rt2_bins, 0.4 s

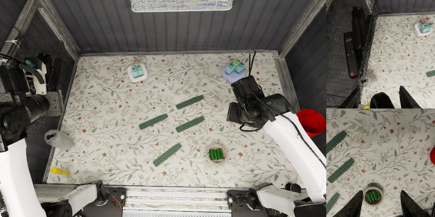R 283 -242 191, 33 -10 -94, -26 -97 1, 55. L 262 372 388, 61 26 -74, 14 -96 -23, 54. Camera -1 -3 868, 42 7 -90, 2 -100 -6

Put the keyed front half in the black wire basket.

0 128 128 128 128 128 128 98 128 128 129 128 128 128 102
